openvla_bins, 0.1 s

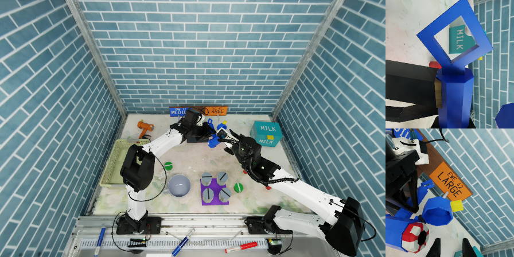R 172 22 748, -21 -60 77, 65 -67 -34, 23. L 110 25 861, 80 11 59, 56 -50 -66, 23. Camera 883, 1 -64 -77

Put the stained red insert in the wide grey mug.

127 133 125 120 121 135 119 129 125 129 136 136 121 0
